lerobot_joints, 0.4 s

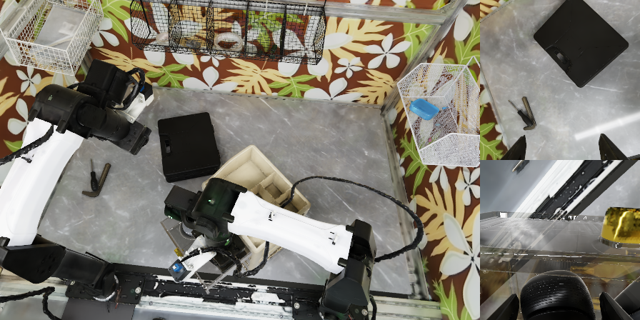R joints 72 101 99 -89 -6 -63, 76 -1 188, -11 2 -99, 70 71 -7, 68. L joints -17 85 105 -84 -7 10, 306 230 305, 45 -2 -89, -39 -90 -18, 66. Camera -91 -46 887, 52 2 -86, 9 -100 3
{"right_j1.pos": 72.4, "right_j2.pos": 101.1, "right_j3.pos": 99.2, "right_j4.pos": -89.3, "right_j5.pos": -5.5, "right_j6.pos": -63.4, "right_grip.pos": 72, "left_j1.pos": -17.4, "left_j2.pos": 84.8, "left_j3.pos": 105.3, "left_j4.pos": -83.7, "left_j5.pos": -6.5, "left_j6.pos": 10.2, "left_grip.pos": 69}

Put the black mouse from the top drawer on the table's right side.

{"right_j1.pos": 72.3, "right_j2.pos": 101.2, "right_j3.pos": 99.0, "right_j4.pos": -89.2, "right_j5.pos": -5.6, "right_j6.pos": -63.4, "right_grip.pos": 30, "left_j1.pos": -17.4, "left_j2.pos": 84.8, "left_j3.pos": 105.3, "left_j4.pos": -83.7, "left_j5.pos": -6.5, "left_j6.pos": 10.2, "left_grip.pos": 70}
